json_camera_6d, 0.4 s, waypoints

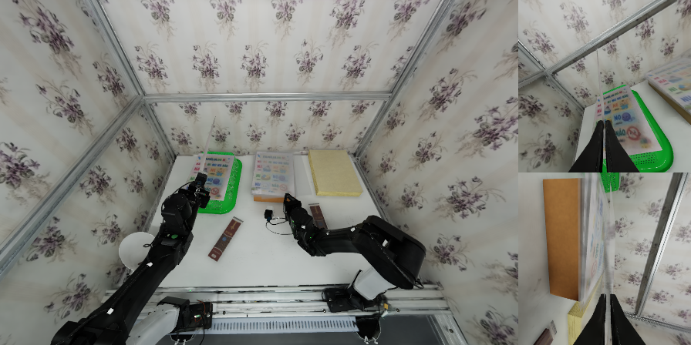R 123 105 777, -15 -62 77, -11 -76 -64, 8. L -221 30 660, 2 -69 72, 89 34 30, 2. Camera 786, 0 -65 -76
{"right": {"position": [0.123, 0.105, 0.777], "rotation": [-0.982, 0.181, -0.045, -0.111, -0.762, -0.638], "gripper": 0.008}, "left": {"position": [-0.221, 0.030, 0.660], "rotation": [0.455, -0.635, -0.624, 0.890, 0.340, 0.302], "gripper": 0.002}}

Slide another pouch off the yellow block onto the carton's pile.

{"right": {"position": [0.071, 0.099, 0.785], "rotation": [-0.997, 0.058, -0.043, -0.011, -0.703, -0.711], "gripper": 0.000}, "left": {"position": [-0.219, 0.020, 0.643], "rotation": [-0.272, -0.694, -0.667, 0.955, -0.107, -0.278], "gripper": 0.000}}
